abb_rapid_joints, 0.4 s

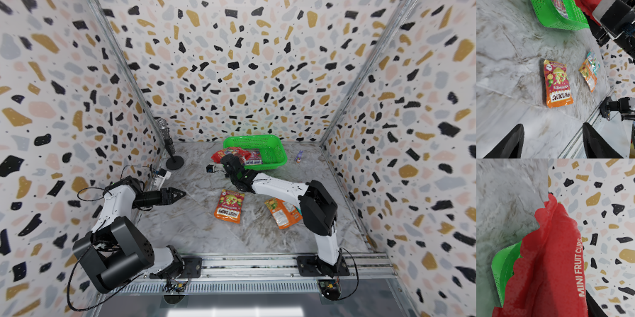R joints 53 119 92 0 31 -63, 436 98 189, 88 24 -42, 43 -1 90, 39. L joints 34 82 57 -71 59 43, 249 302 177, 40 -75 -53, -29 -65 70, 59. Camera -57 64 791, 64 -2 -77, -1 -100 2
T_ROB_R: MoveAbsJ [53.4,119.3,92.4,0.0,30.8,-63.3], vmax, fine, tool0;
T_ROB_R: g_MoveTo 38.9;
T_ROB_L: MoveAbsJ [33.5,81.8,56.9,-70.9,58.9,43.2], vmax, fine, tool0;
T_ROB_L: g_MoveTo 59.2;

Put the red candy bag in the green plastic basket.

T_ROB_R: MoveAbsJ [46.8,121.5,95.5,6.7,35.9,-70.5], vmax, fine, tool0;
T_ROB_R: g_MoveTo 0.0;
T_ROB_L: MoveAbsJ [29.3,82.0,61.0,-75.6,51.6,52.7], vmax, fine, tool0;
T_ROB_L: g_MoveTo 59.4;
